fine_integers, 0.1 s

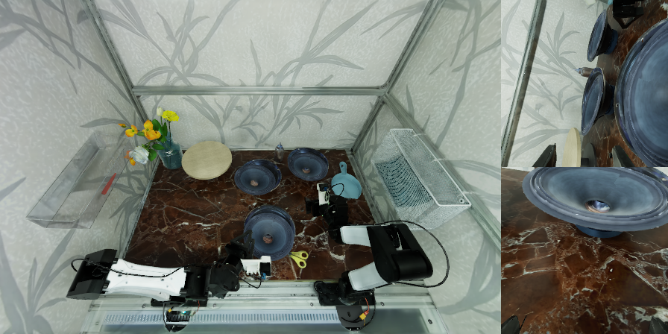R 374 -259 71, 88 12 -46, 17 -98 6, 97. L 141 46 197, 85 -51 -16, -28 -17 -94, 43. Camera -116 47 890, 64 0 -77, 0 -100 0
37372,-25906,7143,-26351,-2739,-16152,9660,14126,4650,19662,-12847,16483,-16639,4265

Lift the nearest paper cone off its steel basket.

37373,-25906,7145,-26350,-2739,-16153,9660,9264,3849,18399,-10332,16893,-16600,4198
